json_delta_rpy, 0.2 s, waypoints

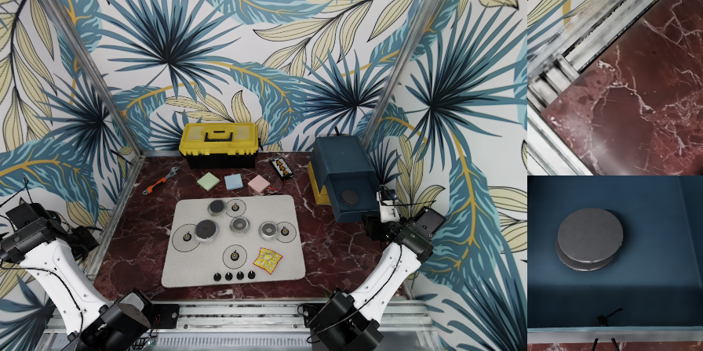R 242 -425 224, 77 4 -64, 8 -100 2, 54. L 135 447 228, 26 27 -93, 73 -69 0, 51. Camera -113 -64 888, 62 -1 -78, -1 -100 1

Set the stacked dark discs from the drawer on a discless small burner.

{"right": {"position": {"x": 24.1, "y": 9.5, "z": 39.3}, "rotation": {"roll": 0.0, "pitch": 6.8, "yaw": 1.7}, "grip": 0.58}, "left": {"position": {"x": 0.1, "y": 0.2, "z": -0.2}, "rotation": {"roll": 0.1, "pitch": 0.0, "yaw": 0.1}, "grip": 0.56}}
